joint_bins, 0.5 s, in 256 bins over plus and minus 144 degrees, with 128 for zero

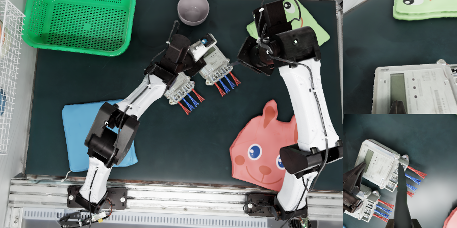R joints 18 128 139 -88 -2 43, 442 -148 208, 20 11 -97, -39 -90 -18, 18. L joints -29 135 94 4 21 16, 510 -40 64, 48 -67 -57, -82 -58 -1, 0. Camera 175 59 940, 13 1 -99, 4 -100 0

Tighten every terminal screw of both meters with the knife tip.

128 128 129 127 128 128 0 128 128 128 128 128 128 0
